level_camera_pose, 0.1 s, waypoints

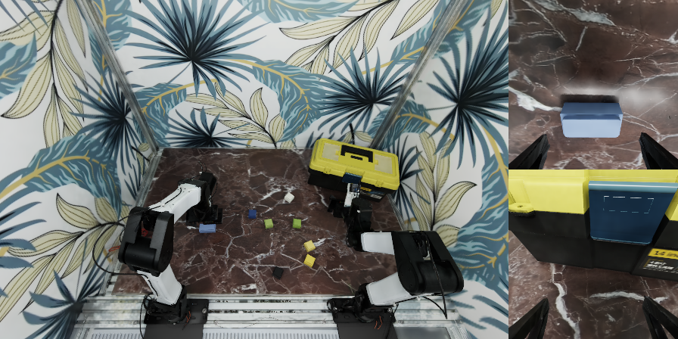R 373 806 497, 10 42 90, 99 3 -12, 93. L -181 838 399, -1 100 -2, 100 1 6, 88. Camera 885, 1 78 63, 100 -1 0
R593701374510542590599503488093 L455710350499600498600501506088

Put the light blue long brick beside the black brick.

L455714350500600499600500507087
